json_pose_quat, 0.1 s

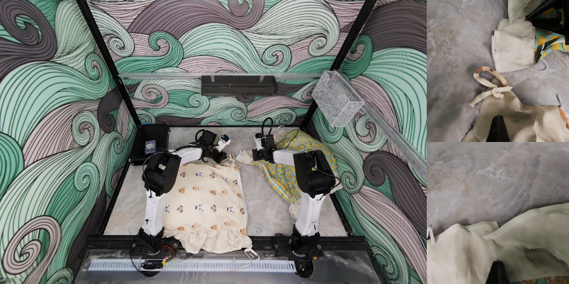R 484 -199 36, 64 14 -76, 21 -98 0, 0. L 429 -9 71, 30 -64 -71, -75 -62 24, 0. Camera -153 45 866, 66 1 -75, 1 -100 -1
{"right": {"position": [0.484, -0.199, 0.036], "rotation": [0.036, -0.932, -0.100, -0.346], "gripper": 0.000}, "left": {"position": [0.429, -0.009, 0.071], "rotation": [0.255, 0.854, -0.355, 0.282], "gripper": 0.000}}

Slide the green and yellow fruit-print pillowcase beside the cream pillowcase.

{"right": {"position": [0.453, -0.193, 0.031], "rotation": [0.039, -0.932, -0.117, -0.340]}}
